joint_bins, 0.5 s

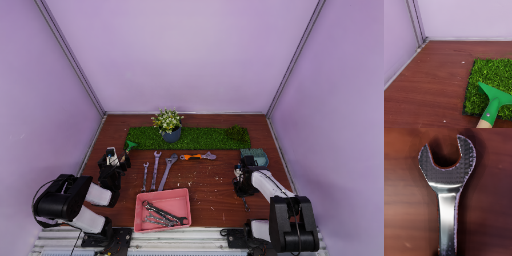R joints 1 75 34 -45 -1 -8, 189 -298 16, 4 1 -100, 18 -98 0, 11. L joints -6 90 8 74 -22 4, 344 335 115, 95 28 -14, 27 -96 -12, 93. Camera -132 -65 886, 65 1 -76, 1 -100 -1

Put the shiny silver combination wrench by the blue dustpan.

128 127 128 127 128 128 0 128 128 128 128 128 128 255
